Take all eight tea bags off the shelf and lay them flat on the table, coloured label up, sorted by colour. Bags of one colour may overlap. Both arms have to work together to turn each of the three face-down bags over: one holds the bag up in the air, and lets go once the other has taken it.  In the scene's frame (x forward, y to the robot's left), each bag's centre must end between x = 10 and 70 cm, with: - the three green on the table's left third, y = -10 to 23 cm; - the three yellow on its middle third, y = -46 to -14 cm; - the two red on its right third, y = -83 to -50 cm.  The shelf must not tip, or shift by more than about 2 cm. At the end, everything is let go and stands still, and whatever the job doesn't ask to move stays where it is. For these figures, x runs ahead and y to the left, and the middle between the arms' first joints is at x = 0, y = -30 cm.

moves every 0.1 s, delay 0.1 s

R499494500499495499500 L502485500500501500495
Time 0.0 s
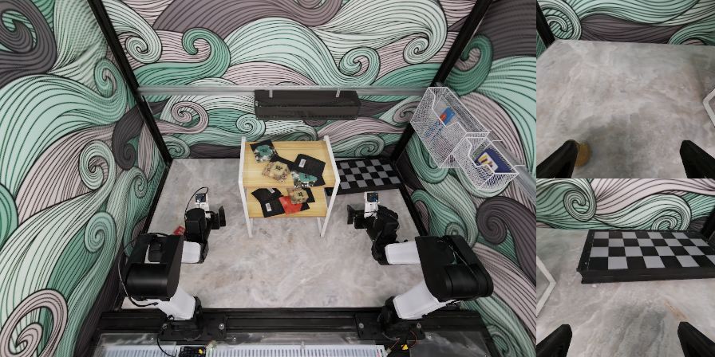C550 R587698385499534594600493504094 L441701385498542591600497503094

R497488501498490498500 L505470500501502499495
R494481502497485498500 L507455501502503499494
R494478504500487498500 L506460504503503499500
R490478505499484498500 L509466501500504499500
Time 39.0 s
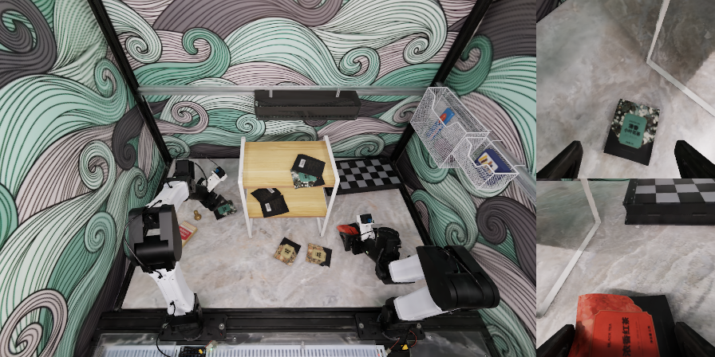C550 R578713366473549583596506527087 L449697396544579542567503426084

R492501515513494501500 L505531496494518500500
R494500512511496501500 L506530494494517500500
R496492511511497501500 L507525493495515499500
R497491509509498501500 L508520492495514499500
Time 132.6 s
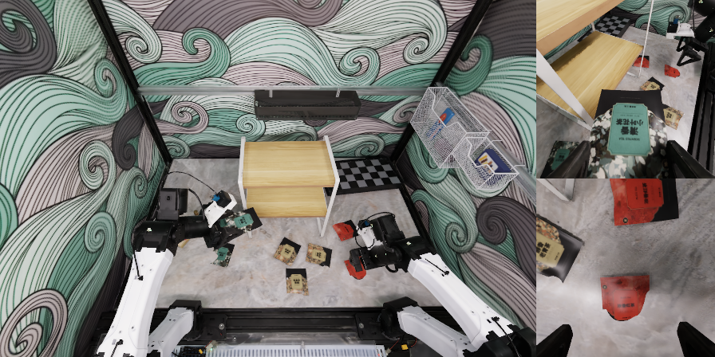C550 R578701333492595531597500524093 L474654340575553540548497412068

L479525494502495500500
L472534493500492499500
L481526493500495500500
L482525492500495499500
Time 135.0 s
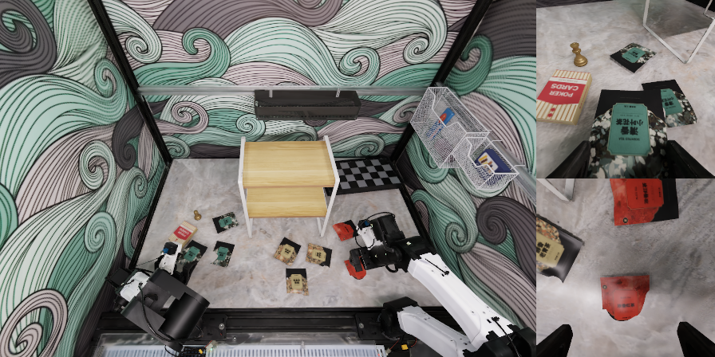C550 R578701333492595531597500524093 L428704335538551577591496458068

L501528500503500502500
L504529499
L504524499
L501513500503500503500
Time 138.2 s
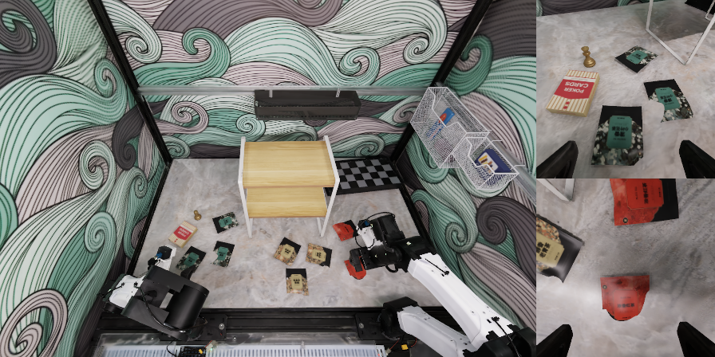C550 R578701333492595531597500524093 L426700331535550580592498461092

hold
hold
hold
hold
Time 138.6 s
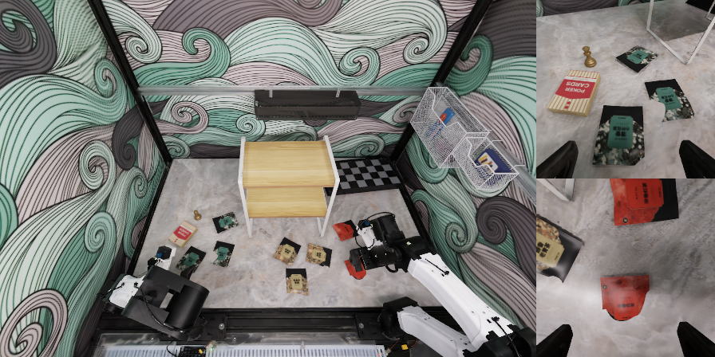C550 R578701333492595531597500524093 L425700331534550580592499461092

hold
hold
hold
hold
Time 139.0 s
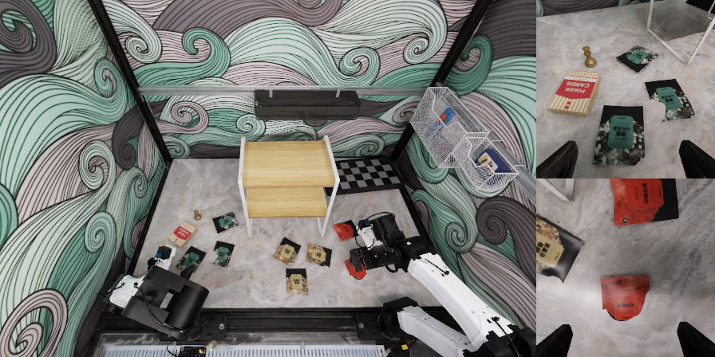C550 R578701333492595531597500524093 L425700331534550580592499461092

done
